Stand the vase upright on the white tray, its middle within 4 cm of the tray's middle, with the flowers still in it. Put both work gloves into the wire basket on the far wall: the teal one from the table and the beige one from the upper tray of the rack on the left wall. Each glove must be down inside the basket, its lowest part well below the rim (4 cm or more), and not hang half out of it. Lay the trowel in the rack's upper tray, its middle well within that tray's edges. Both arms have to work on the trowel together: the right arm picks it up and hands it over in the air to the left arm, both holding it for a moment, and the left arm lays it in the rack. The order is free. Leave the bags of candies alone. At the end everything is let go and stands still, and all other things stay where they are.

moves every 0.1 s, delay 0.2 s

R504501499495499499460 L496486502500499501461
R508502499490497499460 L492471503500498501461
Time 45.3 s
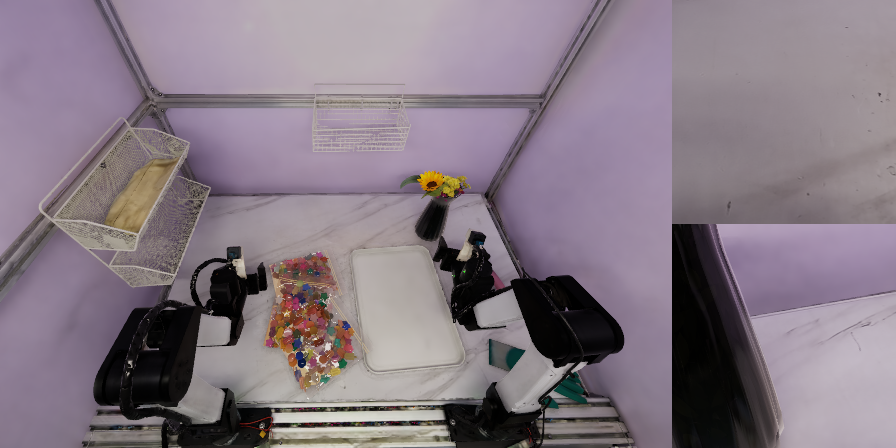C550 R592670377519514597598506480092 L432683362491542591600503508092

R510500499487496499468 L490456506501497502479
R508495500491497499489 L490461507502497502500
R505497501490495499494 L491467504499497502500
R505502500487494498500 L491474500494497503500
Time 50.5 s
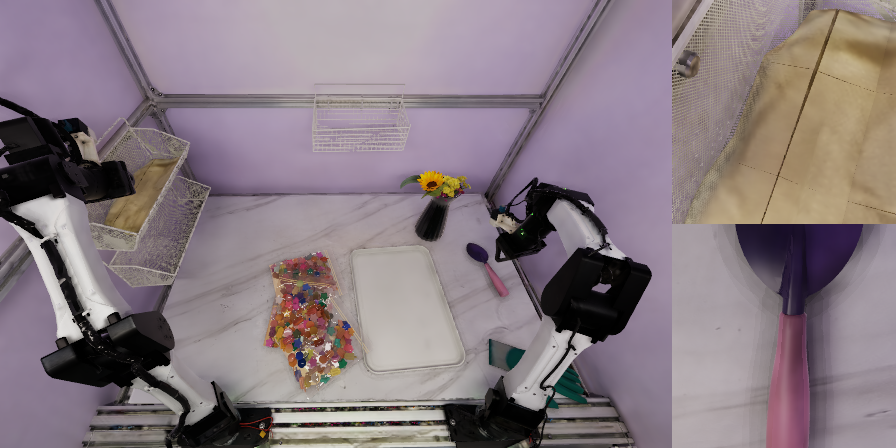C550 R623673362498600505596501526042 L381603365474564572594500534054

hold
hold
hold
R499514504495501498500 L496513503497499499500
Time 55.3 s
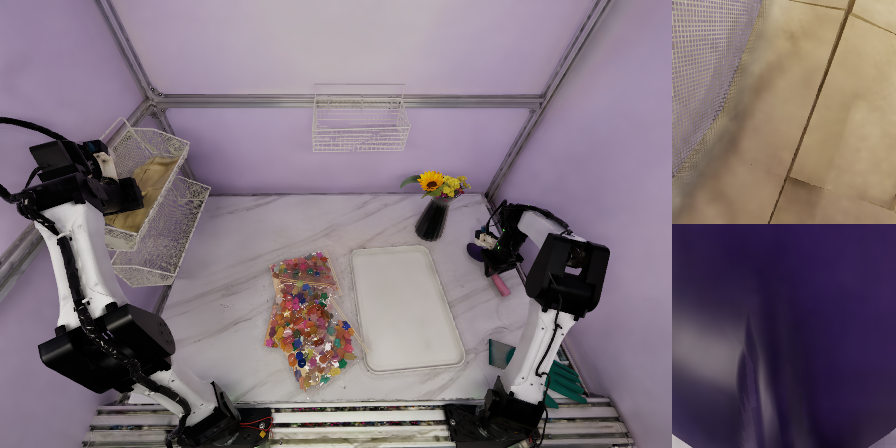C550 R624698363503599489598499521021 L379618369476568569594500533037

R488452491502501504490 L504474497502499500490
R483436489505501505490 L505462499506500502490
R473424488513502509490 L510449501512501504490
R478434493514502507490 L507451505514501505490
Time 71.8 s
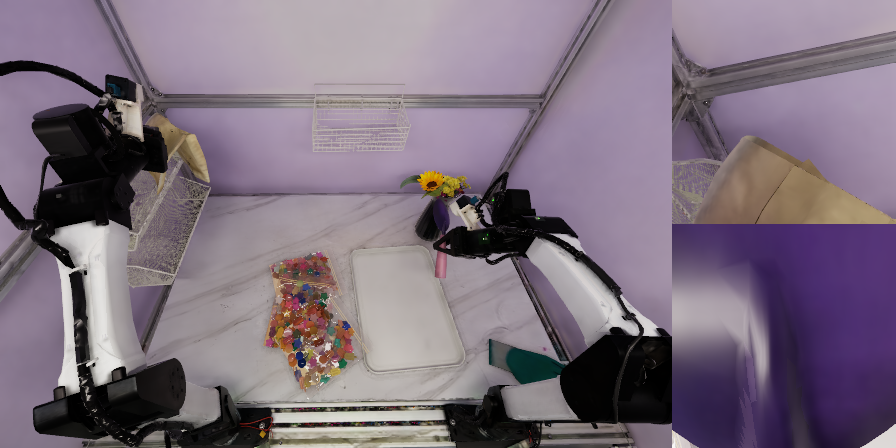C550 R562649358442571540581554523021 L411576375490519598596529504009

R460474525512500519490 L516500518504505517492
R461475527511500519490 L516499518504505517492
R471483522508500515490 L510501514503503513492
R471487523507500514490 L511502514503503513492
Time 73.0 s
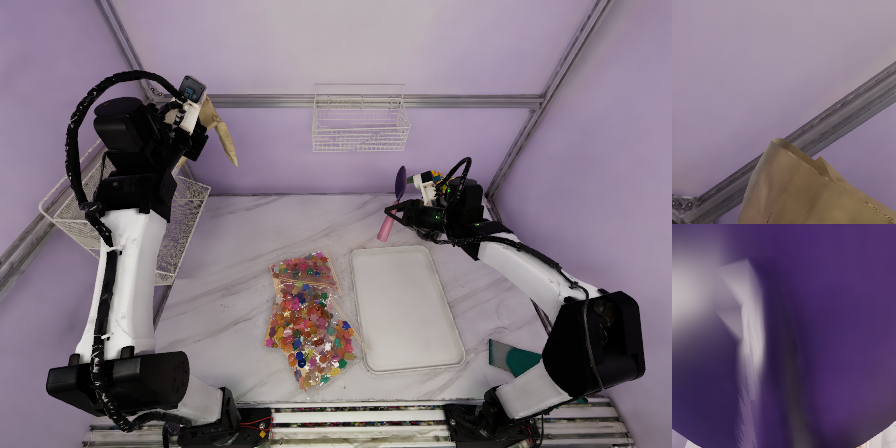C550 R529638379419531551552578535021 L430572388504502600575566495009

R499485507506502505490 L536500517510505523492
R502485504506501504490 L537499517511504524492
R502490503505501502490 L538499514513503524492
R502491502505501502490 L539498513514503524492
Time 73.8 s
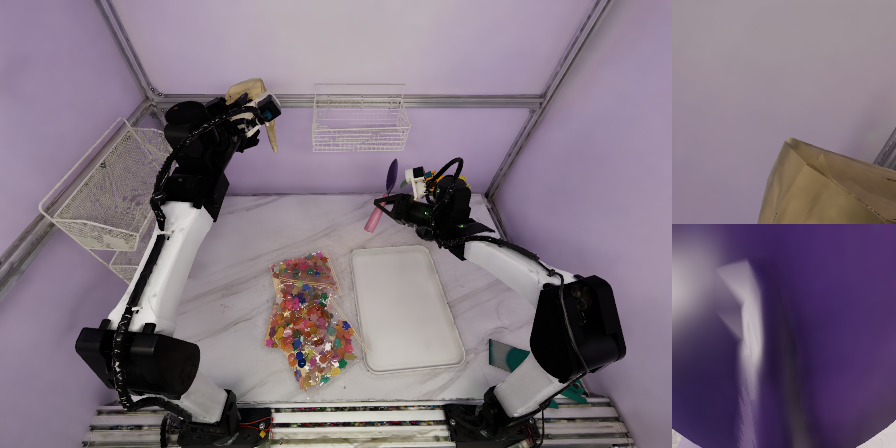C550 R526635382418522553547579539021 L457569395520486597542591504009

R502501499 L530499503513499517492
L524503504510498514492
R501498499 L531504502510499515492
R500498499 L532504501512499516492
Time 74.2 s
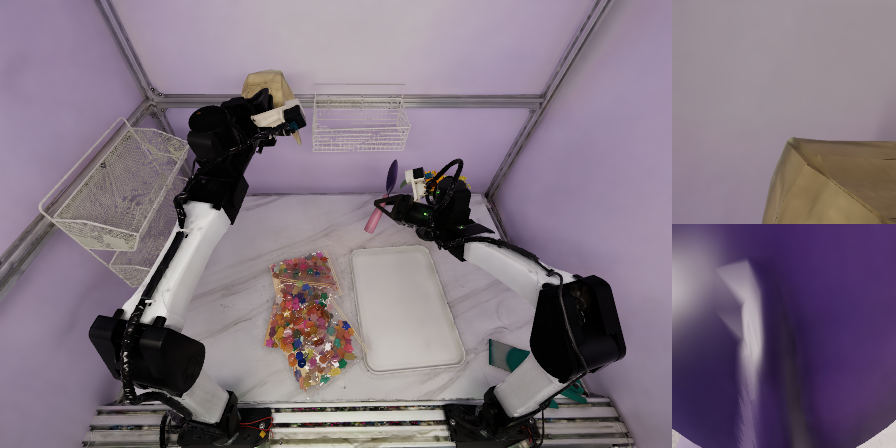C550 R526636382418523553547579539021 L467567395526477594528595515009

R500498499 L526504501510498513492
L531505503510499513492
R501498499 L534506505510498513492
R501498499 L536506506510498513492
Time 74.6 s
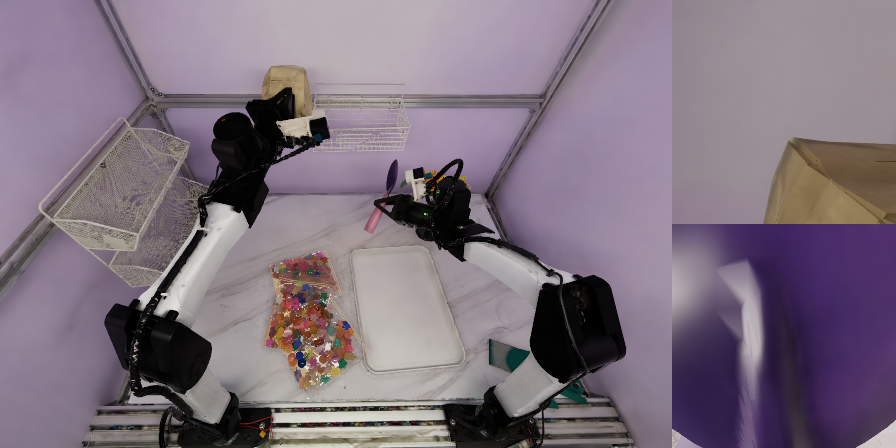C550 R527636382418523553547579539021 L479567394532470590514595527009

L538505512508499511492
L536501517507499509492
L534499521506499507492
R500502500 L522501515503499505492
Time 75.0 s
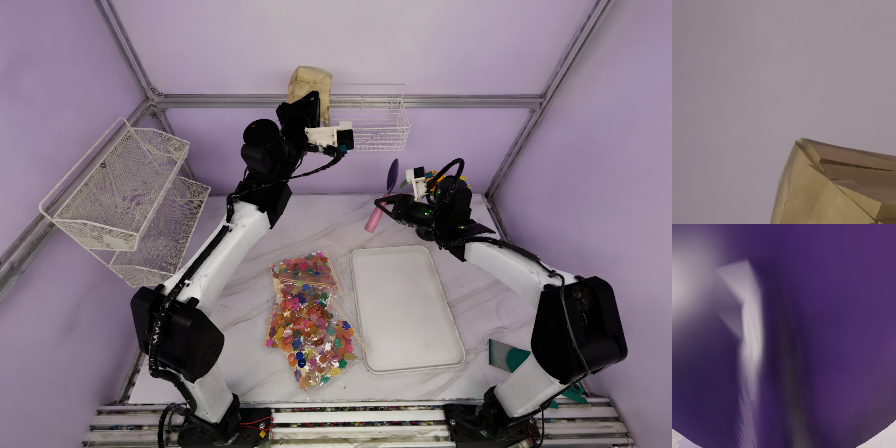C550 R527635382418522553547579539021 L492568397537467587505594533009

L522506518501499505492
L523509522499499505492
L529511527498500505492
L529525533495500506492
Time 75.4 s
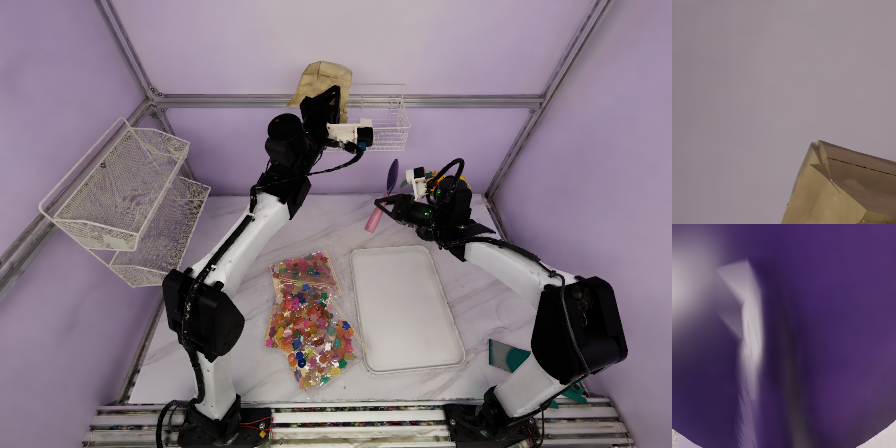C550 R527635382418522553547579539021 L501566402539464585502592538009

L527536536491500507492
L520538533490500507492
L514539529489500507492
L510535523490500506492
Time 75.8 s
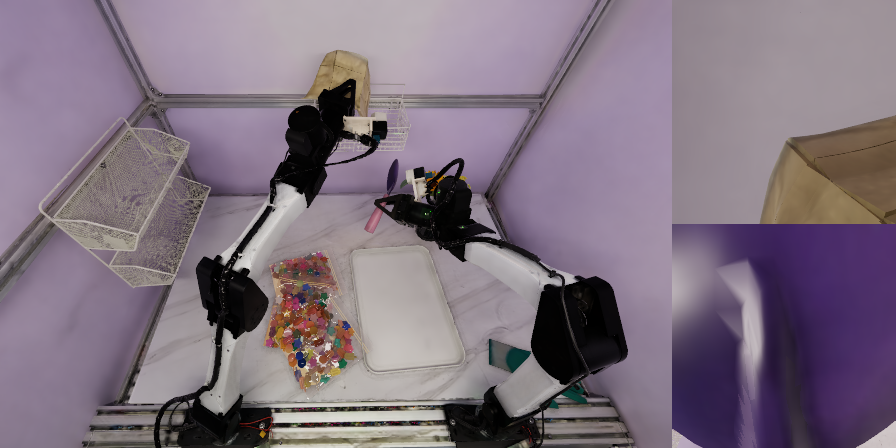C550 R527635382418523553547579539021 L509571411542466584500593537009

L508530519491500505492
L507527517492500504492
L505527515492501504492
L504526513492501504492
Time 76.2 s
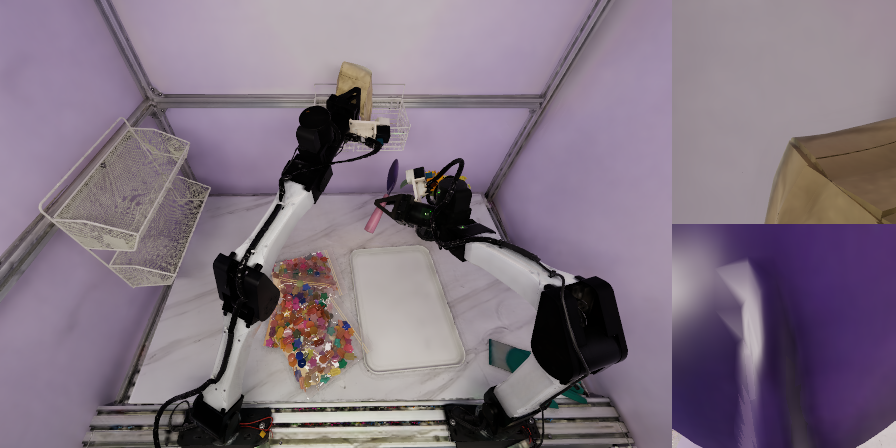C550 R527635382418523553547579539021 L512577416543473586496595532009

L503525511493501504492
L503522510494500503492
L502523510494500503492
L502524511494500503492
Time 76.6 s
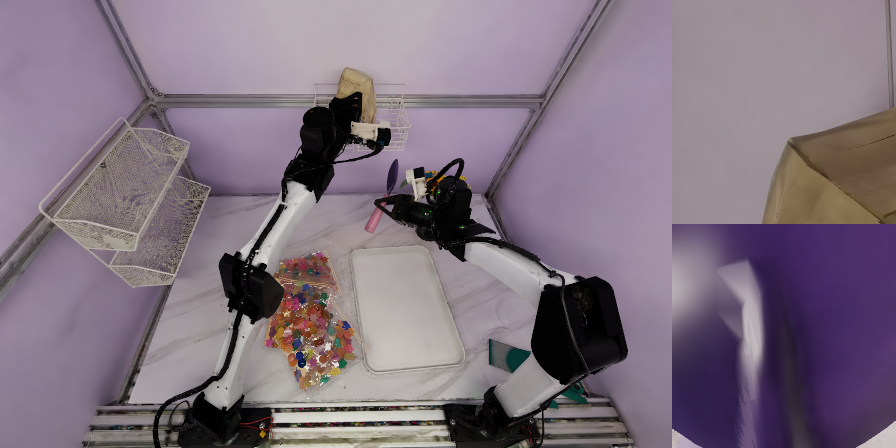C550 R527635382418523553547579539021 L512580418543476587495596529009

L502524511494500503492
L502522510494500503492
L501521509494500503492
L501519508495500503492
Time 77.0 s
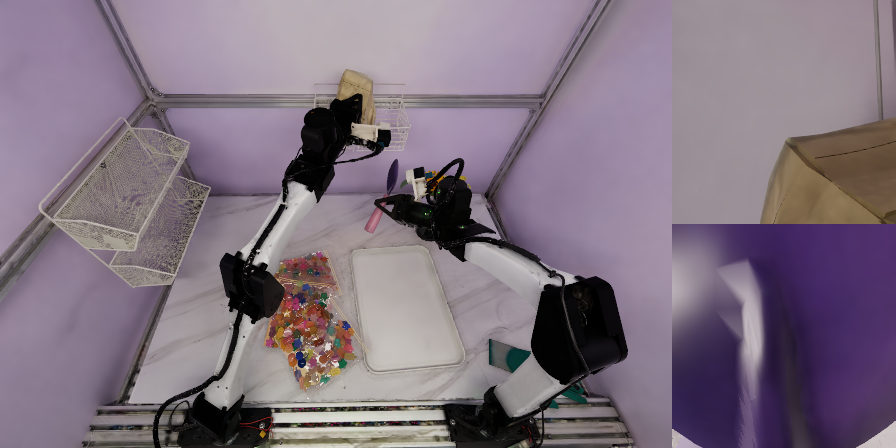C550 R527635382418523553547579539021 L513581418543478587494596528009

L501518508495500502492
L501518508495500502492
L500517507495500502492
L500513506496500502492
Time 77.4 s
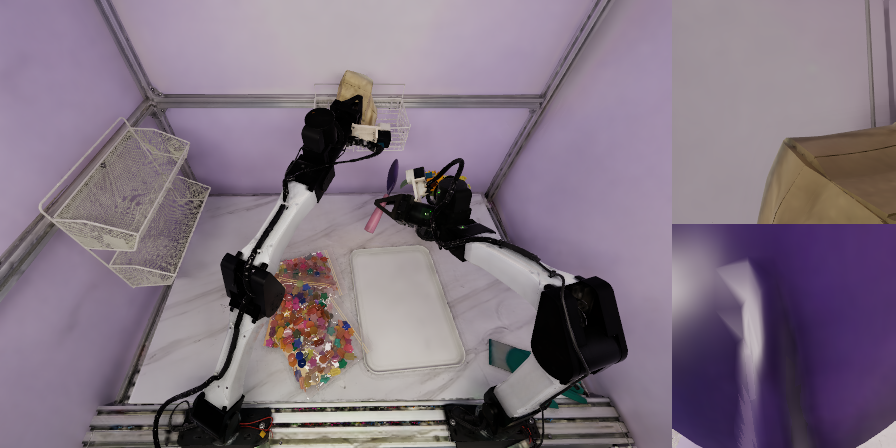C550 R527635382418523553547579539021 L513583419543479588493596526009

L499508504
L500504502
hold
L501497498
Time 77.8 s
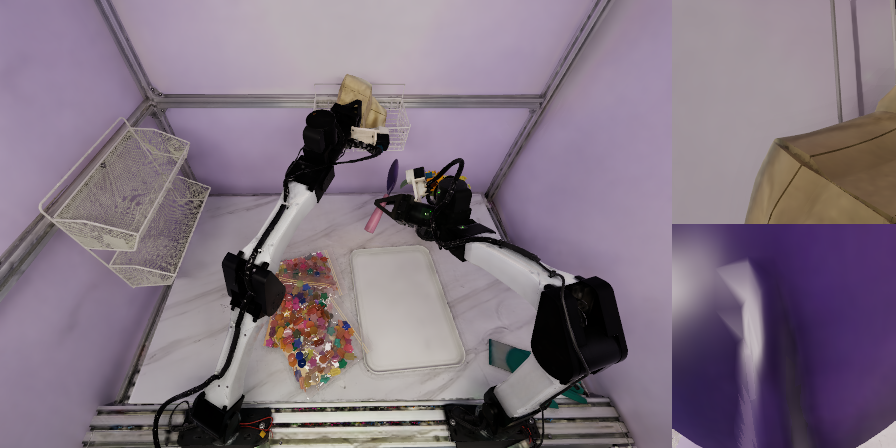C550 R527635382418523553547579539021 L513587421543483589491597522009

L501494497
L500494497
L500494498
L500494498
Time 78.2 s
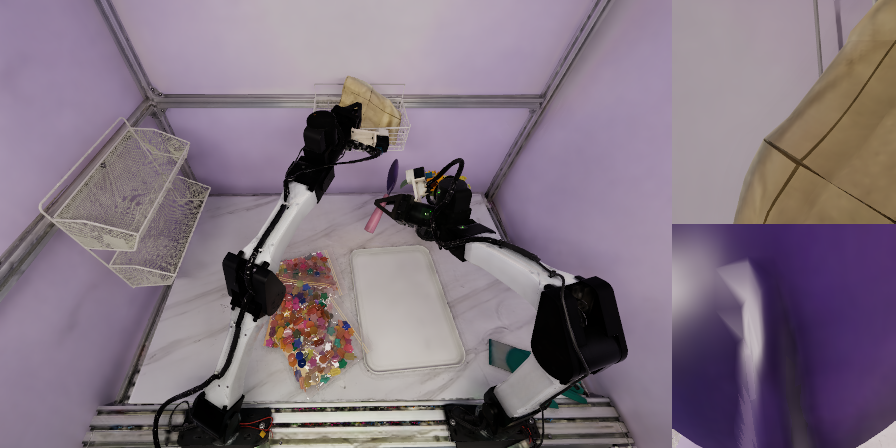C550 R527635382418523553547579539021 L513588421543485589491597521009

L500494498
L500495498
L500495498
L500496498
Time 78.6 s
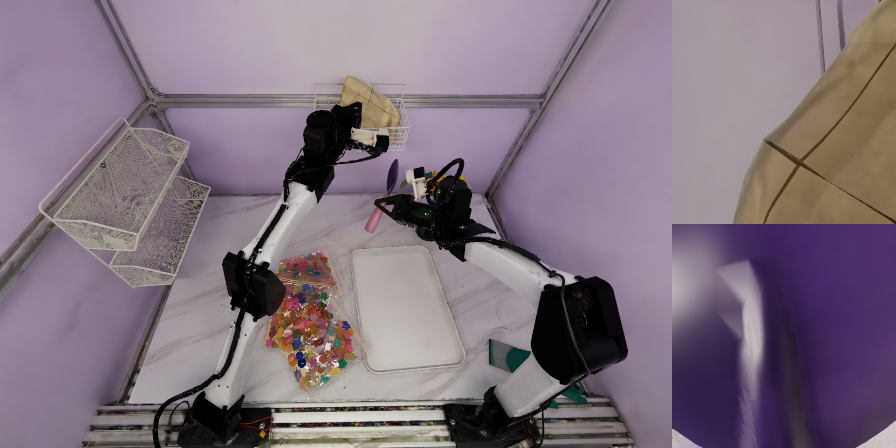C550 R527635382418523553547579539021 L513587421544484589491597522009

L500496499
L499496499
L499497499
L500498499
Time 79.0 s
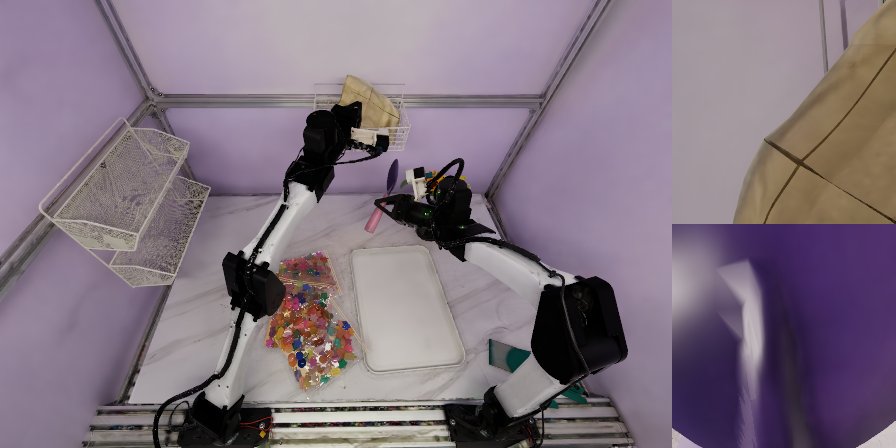C550 R527635382418523553547579539021 L513587421543484589491597522009

hold
hold
hold
hold
